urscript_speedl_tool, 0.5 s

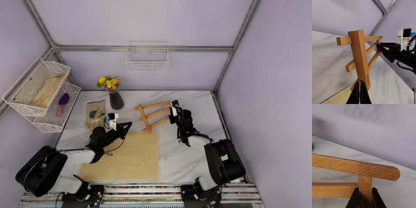R 113 727 550, -26 26 93, 93 -18 31, 19. L -143 725 437, 72 11 68, 62 -52 -58, 0. Camera 902, 1 78 63, 100 -1 0

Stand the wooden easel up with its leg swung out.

speedl(in_tool([0.005, -0.001, 0.002, 0.03, 0.04, -0.02]), a=5) # right
rq_move(242) # right
speedl(in_tool([-0.002, -0.001, 0.009, 0.00, 0.00, 0.00]), a=5) # left
rq_move(255) # left
